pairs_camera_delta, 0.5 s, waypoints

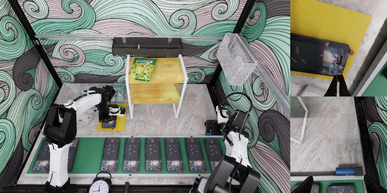R 367 145 858, -1 -5 100, 100 1 2, 90. L -225 148 961, -2 67 74, 23 73 -65, 4. Camera 887, 1 -65 -76

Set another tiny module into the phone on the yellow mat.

R: position x=-1 y=-1 z=+0 rotation rx=+0.2 ry=+0.0 rz=+0.3 grip=-1 | L: position x=+12 y=+9 z=+16 rotation rx=+0.9 ry=+7.8 rz=+8.8 grip=-3
